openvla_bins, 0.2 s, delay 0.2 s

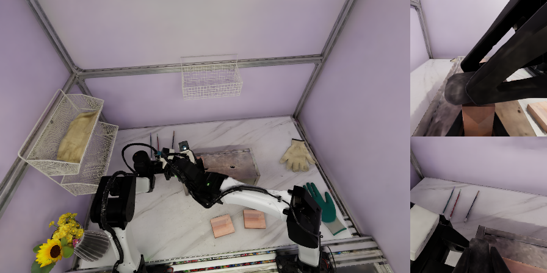R -78 88 769, -28 -40 87, 94 -29 17, 22. L -78 120 815, 100 -7 4, 8 78 -63, 21. Camera 882, -2 -63 -78

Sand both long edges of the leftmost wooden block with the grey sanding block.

148 127 128 127 125 127 0 128 128 128 128 128 128 0
